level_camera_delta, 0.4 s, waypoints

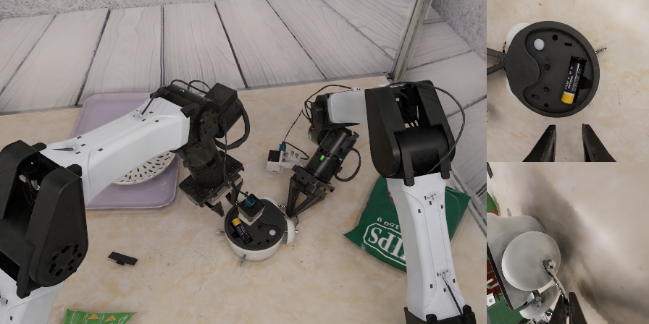R 100 697 472, -53 66 -53, 50 75 43, 5. L -35 619 434, 25 97 -2, -71 16 -69, 25. Camera 718, 0 75 66, 100 0 0

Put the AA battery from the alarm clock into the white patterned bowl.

R500500500500500500495 L517510489504519516501
